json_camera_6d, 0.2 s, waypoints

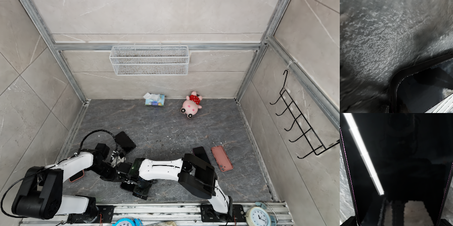R -118 377 809, 2 65 76, 30 -73 62, 74. L -255 349 839, 52 66 55, 81 -17 -56, 13. Camera 888, 0 -64 -77
{"right": {"position": [-0.118, 0.377, 0.809], "rotation": [-0.955, -0.216, 0.202, 0.295, -0.730, 0.616], "gripper": 0.074}, "left": {"position": [-0.255, 0.349, 0.839], "rotation": [0.276, -0.734, 0.620, 0.809, -0.171, -0.563], "gripper": 0.013}}

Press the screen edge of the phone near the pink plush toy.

{"right": {"position": [-0.117, 0.377, 0.809], "rotation": [-0.954, -0.219, 0.204, 0.299, -0.728, 0.617], "gripper": 0.071}, "left": {"position": [-0.255, 0.347, 0.839], "rotation": [0.276, -0.736, 0.619, 0.813, -0.166, -0.559], "gripper": 0.012}}
